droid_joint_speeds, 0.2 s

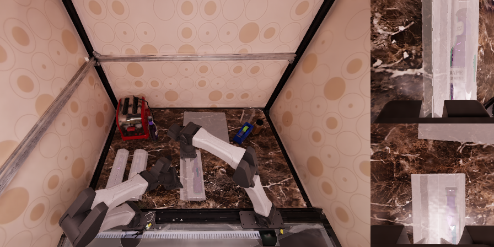R joints 54 126 124 -81 12 53, 250 43 127, 24 -3 -97, 0 -100 3, 23. L joints -39 67 24 -9 18 -51, 143 80 38, 26 -60 -76, 2 -78 63, 3. Camera -125 62 876, 64 -1 -77, -1 -100 0

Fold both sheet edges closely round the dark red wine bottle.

[0.00, 0.00, 0.01, -0.01, 0.00, 0.00, 0.70, 0.00, 0.00, 0.00, 0.00, 0.00, 0.00, 1.00]
